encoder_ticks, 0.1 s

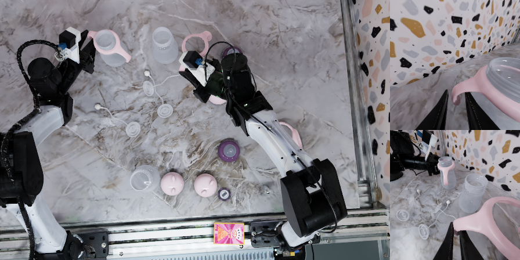R joints 20 114 70 10 -33 -16, 462 -43 123, 48 75 -46, 83 -56 -4, 11. L joints -2 134 72 50 29 9, 589 218 85, 86 -49 -17, -50 -86 -4, 28. Camera 221 -45 943, 10 -2 -99, -6 -100 1
2272,3342,2843,2166,1667,1864,11,2030,3570,2871,2617,2374,2147,28

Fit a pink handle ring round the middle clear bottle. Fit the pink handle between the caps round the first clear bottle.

2276,3353,2854,2226,1637,1841,0,2029,3570,2871,2617,2374,2147,28
